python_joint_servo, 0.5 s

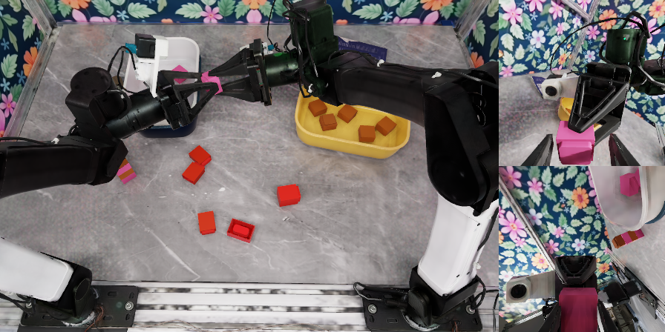R joints 30 110 76 11 -63 90, 354 59 208, -7 98 -19, -36 -21 -91, 31. L joints -16 86 32 56 43 -24, 343 82 214, 50 -87 0, -79 -46 39, 54. Camera -90 -6 701, 48 1 -88, 1 -100 -1
right.servo_j([0.518, 1.926, 1.327, 0.193, -1.094, 1.569])
right.gripper.move(0.031)
left.servo_j([-0.277, 1.510, 0.558, 0.970, 0.746, -0.413])
left.gripper.move(0.054)

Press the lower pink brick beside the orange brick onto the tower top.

right.servo_j([0.518, 1.926, 1.327, 0.193, -1.097, 1.569])
right.gripper.move(0.000)
left.servo_j([-0.276, 1.531, 0.560, 0.991, 0.745, -0.414])
left.gripper.move(0.056)
